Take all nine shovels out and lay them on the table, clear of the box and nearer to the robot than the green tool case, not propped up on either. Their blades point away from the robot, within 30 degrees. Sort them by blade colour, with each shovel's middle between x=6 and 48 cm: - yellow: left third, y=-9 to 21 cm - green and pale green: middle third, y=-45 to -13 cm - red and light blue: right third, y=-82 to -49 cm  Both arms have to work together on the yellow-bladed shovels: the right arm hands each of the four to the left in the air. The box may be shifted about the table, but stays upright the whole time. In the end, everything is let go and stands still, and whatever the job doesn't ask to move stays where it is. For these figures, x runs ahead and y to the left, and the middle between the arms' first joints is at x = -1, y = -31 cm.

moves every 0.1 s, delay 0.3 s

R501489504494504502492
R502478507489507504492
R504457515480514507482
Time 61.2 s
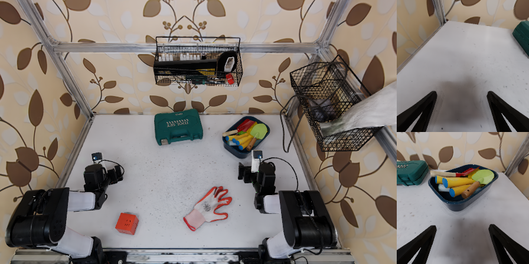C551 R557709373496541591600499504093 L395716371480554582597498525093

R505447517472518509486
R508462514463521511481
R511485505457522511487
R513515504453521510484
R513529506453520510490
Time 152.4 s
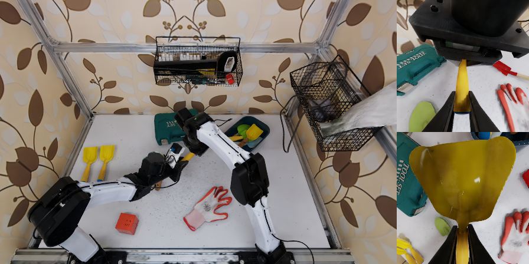C551 R497693380503595530572519433018 L485695369562542566573500432024

L500497500
L501496501
R501488496 L501496501
R501476493 L501496501
R506467493 L501496501
R512465493 L500496501
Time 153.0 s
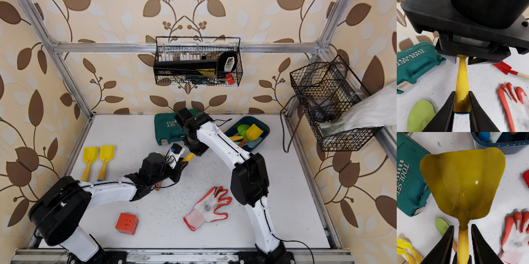C551 R497693381503595530572519433030 L485696369562543566573499432024

R528485499496499499500 L486499500501497500490
R540502505494498499500 L473501500500493501490
R557517515493497500505 L446507498498486502490
R564517521495496502505 L423509498497480502490
R563511527499494504505 L409512498495475502490
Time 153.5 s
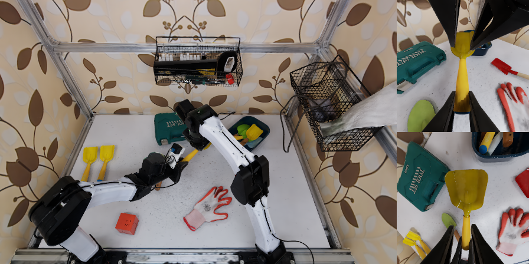C551 R501685382502595530571520433030 L483697368561544566574499433024

R565509530501493504500 L404512500495472502490
R561510531502491505500 L407515498494473502490
R557513530501490505500 L409521494493474503490
R552518528499490505505 L411524492491475503490
R549524527497490504505 L414524491491476503490
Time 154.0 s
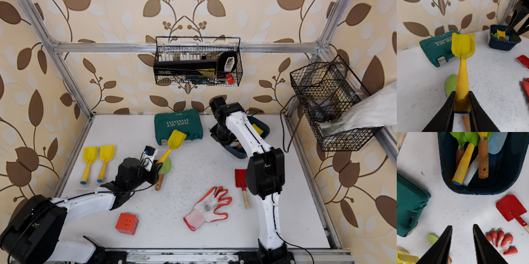C551 R530695393500597522570516430036 L449699369538547580591498458024

R541522525498490504500 L425521491492480503490
R535516520499491503500 L436520490493484503490
R526509514499491503500 L455518490494490502490
R520506510499493503500 L467515490495493502490
R511504504498494502500 L482512492496497501490
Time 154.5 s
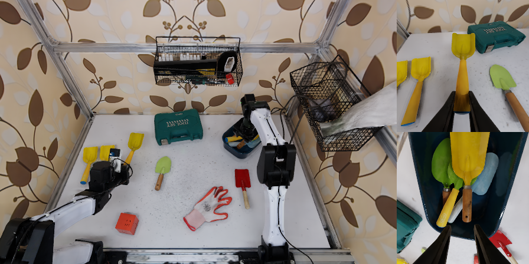C551 R554704404495598520572518433041 L414705368506554584600499493024

R505503500498495502500 L490511492496499501490
R500501497498496502500 L497510493496501500490
R498500497498497502500 L500510493496501500490
R497499498499497501500 L500510493497501500490
R498499498 L500509494
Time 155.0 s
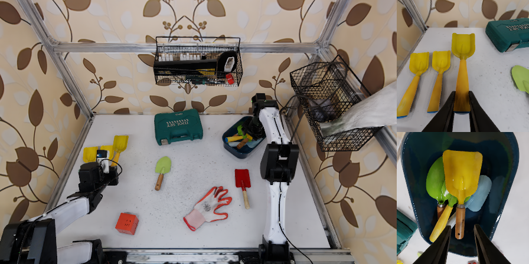C551 R560706408493598520575518436041 L404707367499556583600500501024

R499500498 L501508494
R499500498 L501507495
R498500498 L500505497
R498500499 L500503498
hold
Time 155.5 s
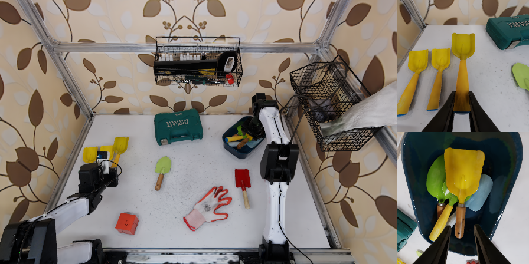C551 R559706407492598519576518437041 L404708366499558582600500500024

hold
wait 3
R499504502499504501493 L500505500
R497508503498507502493 L500510500501500500490
R497511503497507502500 L499514500
R497513502496506502500 L499512502504500500490
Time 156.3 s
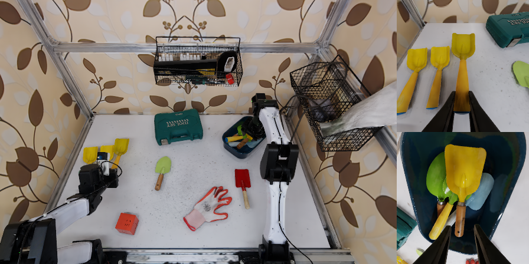C551 R559706407491598519576519438038 L404709366500559581600500500024

R498512501497505501500 L499505506506500500490
R498512500497504501500 L500500508507500501490
R497511499497503501500 L499497509508500501490
R497513500497502501500 L499498508508500501490
R497513501 L499498507506500500490
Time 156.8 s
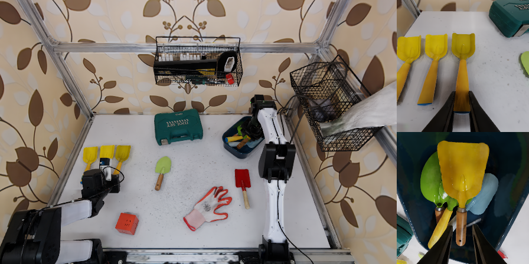C551 R559711409491598516573518434035 L404718363500561579600500500024

R497511501 L499496507506500500490
R497509501 L499493508506500500490
R497509501 L500495507505500500490
R497512501 L500497505504500500490
R497512501 L500498504503500500490
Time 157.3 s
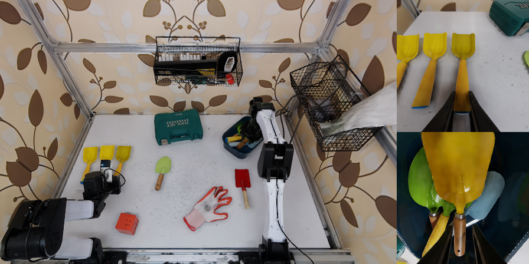C551 R559715409490599514572517433035 L404720364500559581600500500024

R497509501 L500497504503500501490
R497508500 L500496505503500501490
R497507499 L500495504503500500490
R497507498 L500496504
R497507498 L500496504
